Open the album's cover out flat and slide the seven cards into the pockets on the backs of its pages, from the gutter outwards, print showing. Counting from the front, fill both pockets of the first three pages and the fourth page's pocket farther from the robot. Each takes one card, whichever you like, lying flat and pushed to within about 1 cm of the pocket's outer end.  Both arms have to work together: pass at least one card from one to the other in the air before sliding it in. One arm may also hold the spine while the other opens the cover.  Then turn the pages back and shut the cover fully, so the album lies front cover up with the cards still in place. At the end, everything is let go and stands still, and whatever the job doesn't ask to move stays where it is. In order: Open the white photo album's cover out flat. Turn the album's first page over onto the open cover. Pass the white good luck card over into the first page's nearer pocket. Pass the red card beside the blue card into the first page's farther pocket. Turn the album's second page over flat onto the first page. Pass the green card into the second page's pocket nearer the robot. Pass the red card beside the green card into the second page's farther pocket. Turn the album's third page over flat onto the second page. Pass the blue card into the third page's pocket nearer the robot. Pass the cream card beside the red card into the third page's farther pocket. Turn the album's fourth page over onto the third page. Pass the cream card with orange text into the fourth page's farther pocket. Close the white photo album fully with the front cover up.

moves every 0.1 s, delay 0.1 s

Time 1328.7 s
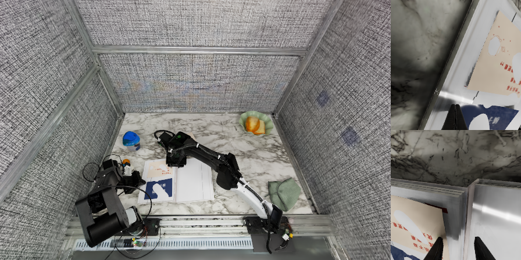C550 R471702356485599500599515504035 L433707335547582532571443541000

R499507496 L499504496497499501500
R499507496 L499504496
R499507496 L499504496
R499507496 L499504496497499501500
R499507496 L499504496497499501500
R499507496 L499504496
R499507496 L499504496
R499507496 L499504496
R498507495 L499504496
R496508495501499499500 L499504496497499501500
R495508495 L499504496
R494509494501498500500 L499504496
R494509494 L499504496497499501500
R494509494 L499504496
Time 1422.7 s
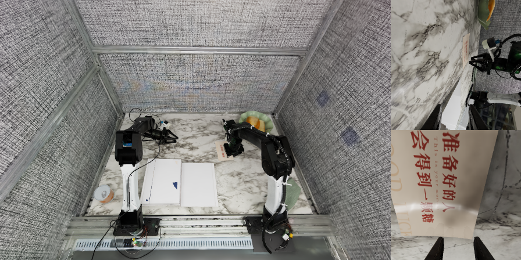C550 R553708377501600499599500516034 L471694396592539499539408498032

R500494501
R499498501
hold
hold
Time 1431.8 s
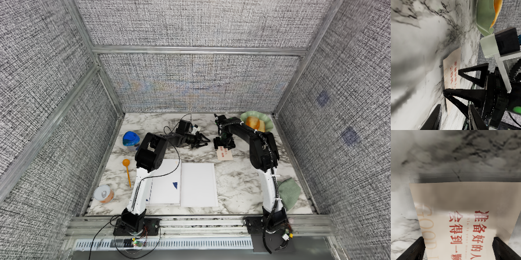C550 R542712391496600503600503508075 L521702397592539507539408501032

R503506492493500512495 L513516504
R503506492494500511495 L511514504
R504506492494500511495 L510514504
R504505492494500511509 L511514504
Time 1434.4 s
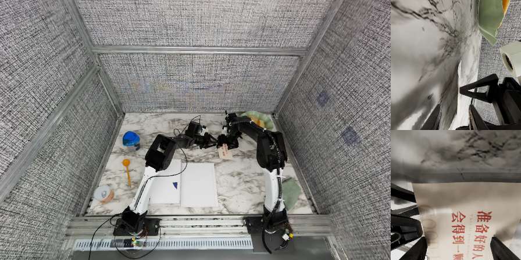C550 R542708392471596499595529508072 L535707400592538507538407500031

R503508492495500502500 L507505500497499502478
R503508493495500502500 L505505499497500501481
R503508492495500502500 L502505497497500502483
R503508493496500502500 L501504497498500501494
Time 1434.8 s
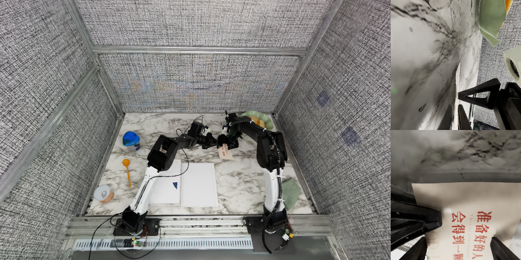C550 R542708392471596499595529508072 L537708400592539507539408501002

R503508492496500501500 L501503497
R503509492496500501500 L500504497
R503509493496500501500 L500505497
R504509493495500500500 L500505497
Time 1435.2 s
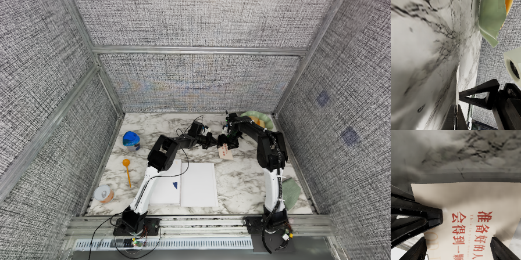C550 R542708392470595499595530507072 L538707400592538507538407502001

R503509493495500500500 L500505497
R503509493495500500500 L500505497
R505500493495500500514 L500505497
R507492493495500500512 L500505497
R511478493495500500514 L498499497
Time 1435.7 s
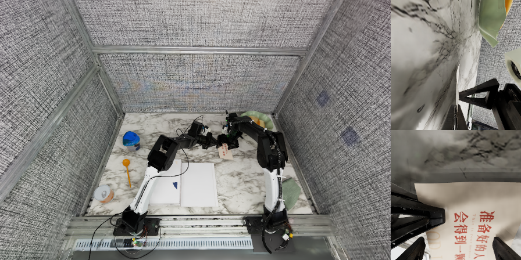C550 R542708391470595498595530507084 L538707400592538507538407502001

R513464496497500500507 L497493497
R512455501500499501505 L493480496
R511453504 L489467496
R517455493503503506496 L490469497
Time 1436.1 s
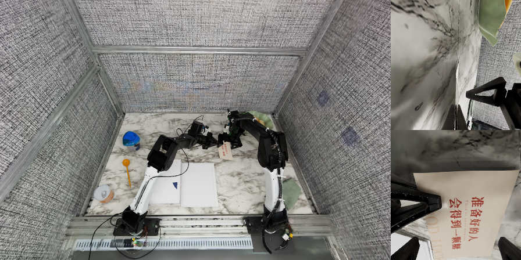C550 R545701390471595494595530506090 L537706399592540506540408502001

R524456483504507511495 L491472500
R524458480505508513500 L493474504
R521453486509509515494 L492460503501498497500
R515453491511509517494 L490445500501498496500
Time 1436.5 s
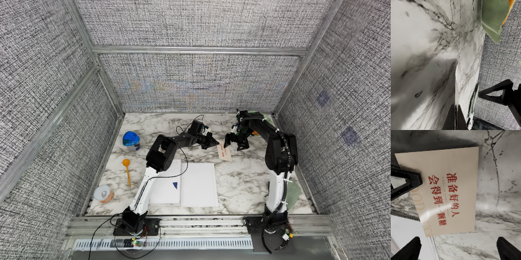C550 R553696383466594493594534497085 L536705398591542505542409503001

R514457489510509518500 L488434499501498496500
R516456487511510519494 L486436498502492492500
R519453486511511520494 L483447496501486489500
R515456489511509517500 L484462496499484489500
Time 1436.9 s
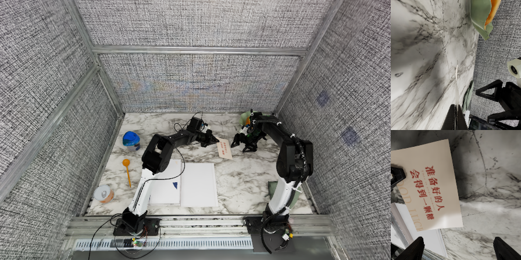C550 R560689377453588501588547488078 L534696395590542506542409504001

R511453486512510519494 L483464499500480486500
R508453481512511520494 L481458500502477484500
R504460484511508517500 L486454502503482484500
R499456483511509517494 L487447503505481482500
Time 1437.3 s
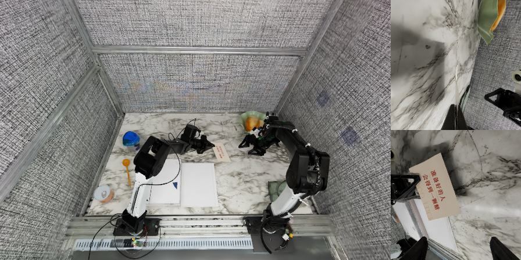C550 R566681371442580512578559480071 L527698388589541519538409518001

R492455480511510518494 L485445503506479481500
R491460480509509517500 L483453499504482483500
R482460482510511518500 L482453497504480482500
R475463485511514520500 L479451497504477481500
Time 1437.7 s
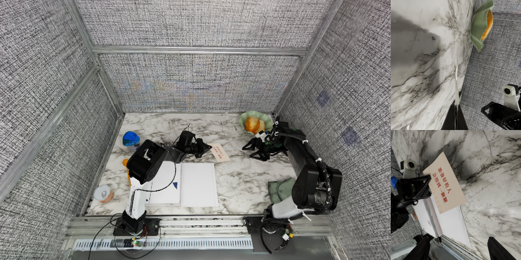C550 R565674363434572522567570475066 L523695384587535533528407524001

R463471489511515522500 L474453491503474480500
R456472497512516523500 L473451491503473478500
R466472509512512519500 L480451500505479480500
R468473516512513519500 L480452502505479480500
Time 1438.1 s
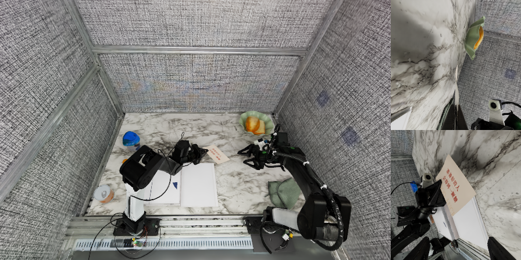C550 R553674354426559534549581468066 L516693376580529552515406531001

R469473520513513518500 L480454502505480481500
R466476516513512516500 L479458496504481482500
R478471517513510513500 L484460500504486483500
R485467521514511511500 L485461502504487484500
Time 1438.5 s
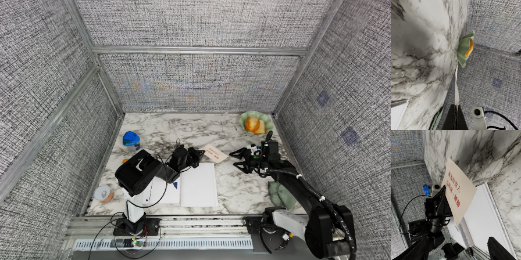C550 R543677355423550541536586464066 L512690374573524564504405531001

R487468519514510510500 L486463503504488484500
R485471513514508510500 L486465499504489485500
R487472512513507509500 L488466499504490485500
R490470512513507509500 L489466501504491486500
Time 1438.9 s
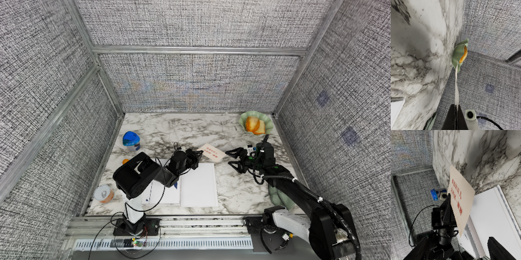C550 R539677356424545547529588464066 L509689373568522570499405531001

R491469512513506508500 L490467502504492486500
R491471510512505507500 L490467501504493487500
R492472509512505507500 L490469500504494487500
R492473509512505507500 L491469500504494487500
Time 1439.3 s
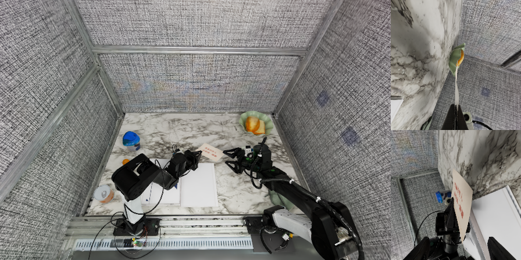C550 R536676357424540551524590465066 L508688372564520574495405531001

R495474508511504506500 L493470501504495487500
R497474509510503505500 L494470502504496488500
R499474508510502505500 L495470503504497488500
R499475507509501504500 L495471503504498488500
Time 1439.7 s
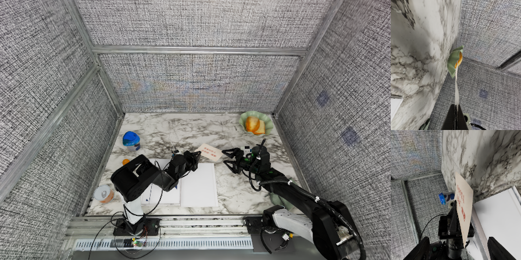C550 R535676358425538555521592466066 L507687371562519576492405530001

R499476506509501504500 L496472502504498489500
R499477505509500503500 L496472502504498489500
R499479505508500503500 L496475502503499490500
R499482503507500502500 L497483502502499493500
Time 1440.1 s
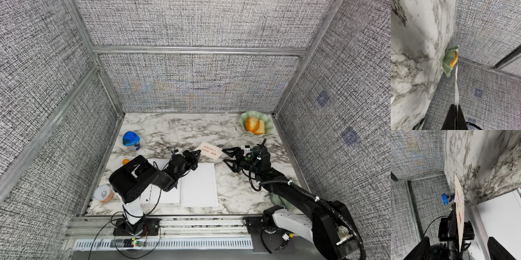C550 R535674359425535556519593468066 L506683371562515577487405529001

R499486503505500502500 L499493501501500497500
R500490502503500501500
R500494502 L499502501
R500496501 L499503501
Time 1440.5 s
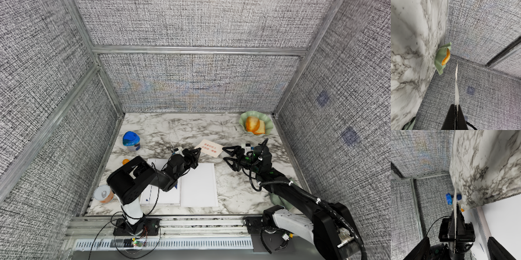C550 R534671359424531558518594473066 L506679371563510577482405527001

R500498501 L499503501
L499503500
L500503500
L500503500
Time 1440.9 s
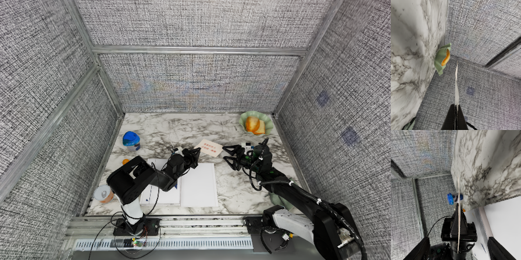C550 R534669360424530558517595474066 L506679372562510577482405527001

R500502499 L500502500
R500503499
R500502499
R500502499
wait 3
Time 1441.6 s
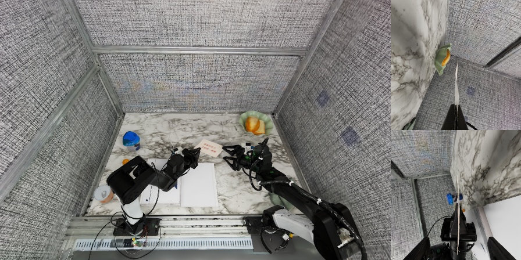C550 R534670359424531558518595473066 L506679372562510577482405527001

hold
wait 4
R495503503500500500491
R490505506500500500491
R486507510501500500489
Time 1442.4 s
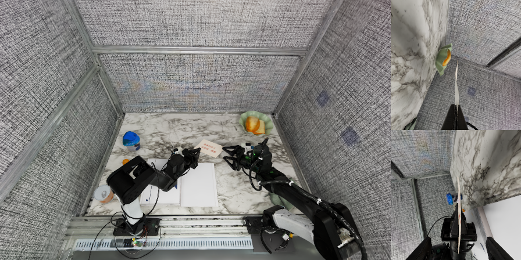C550 R534670360424531557518594473060 L506680372562511577483405527001

R484506513501500500494
R489499511503501501481
R494494509504501502483
R498492506504502502490
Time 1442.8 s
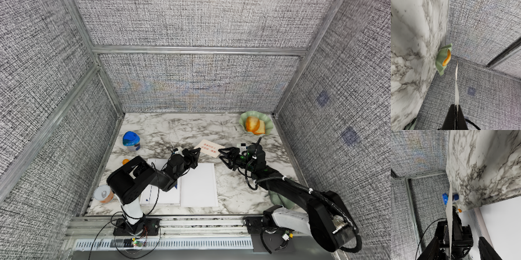C550 R530673361424533556520594471036 L506680372562511577483405527001

R499495505502501502500
R499497504
R498498503
R499498502501500501481
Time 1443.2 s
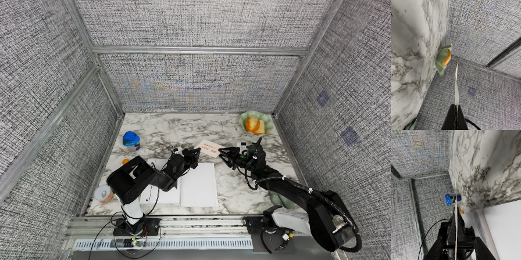C550 R530673362424531557518594472036 L506680372562511577483405527001

R499498502501500500481
R499498501501500500489
hold
hold
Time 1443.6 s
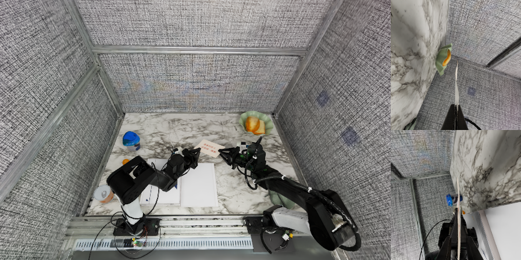C550 R529672363424530558518595474017 L506680372562511577483405527001

hold
R500502499500500500483
R500501500500500500483
R500501500500500500495
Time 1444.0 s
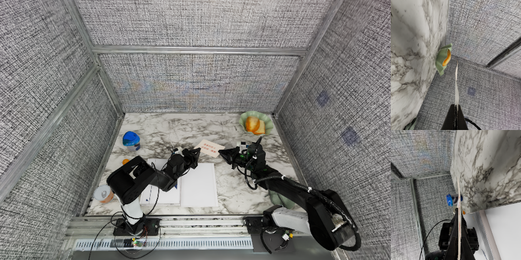C550 R529672363424530558518595473003 L506680372562510578483405527001

hold
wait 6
L501501500499500500520
L501501500499500500520
L501500500500500500515
